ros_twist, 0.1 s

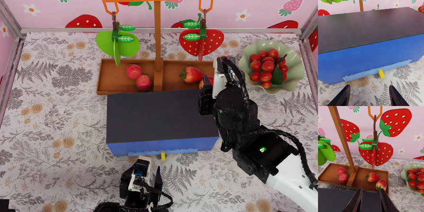R 352 -131 290, 93 13 -33, 14 -99 0, 29. L 170 36 112, 88 -20 -43, -22 -98 0, 60. Camera 5 -6 867, 43 1 -90, 0 -100 -1

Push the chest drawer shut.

finished: true
